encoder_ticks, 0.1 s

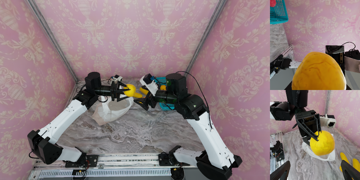R joints 32 70 99 -55 -29 -14, 226 -74 437, 42 82 -38, 89 -46 -1, 91. L joints -29 83 83 -9 63 -81, 263 -13 405, -3 -100 -8, -2 -8 100, 59. Camera -110 -45 880, 63 -1 -77, -1 -100 0
2410,2840,3173,1428,1722,1893,91,1716,2998,2990,1951,2760,1129,59

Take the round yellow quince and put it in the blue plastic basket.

2453,2905,3154,1514,1769,1919,91,1716,2998,2990,1951,2760,1129,55
